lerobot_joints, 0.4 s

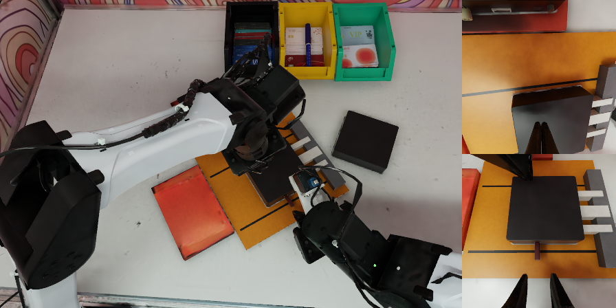R joints 58 69 23 -4 19 21, 199 -89 57, 61 35 -72, 49 -87 0, 25. L joints -48 116 88 -48 -4 -75, 308 -7 63, 21 -11 -97, 46 -86 20, 0. Camera 18 3 696, 42 6 -91, 2 -100 -5
{"right_j1.pos": 58.2, "right_j2.pos": 69.2, "right_j3.pos": 22.8, "right_j4.pos": -4.4, "right_j5.pos": 19.4, "right_j6.pos": 21.1, "right_grip.pos": 27, "left_j1.pos": -47.8, "left_j2.pos": 116.0, "left_j3.pos": 87.6, "left_j4.pos": -48.1, "left_j5.pos": -4.1, "left_j6.pos": -74.9, "left_grip.pos": 0}

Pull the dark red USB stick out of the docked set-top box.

{"right_j1.pos": 58.1, "right_j2.pos": 69.4, "right_j3.pos": 22.3, "right_j4.pos": -3.8, "right_j5.pos": 19.6, "right_j6.pos": 20.7, "right_grip.pos": 27, "left_j1.pos": -47.8, "left_j2.pos": 116.2, "left_j3.pos": 87.5, "left_j4.pos": -45.6, "left_j5.pos": 1.2, "left_j6.pos": -74.2, "left_grip.pos": 0}
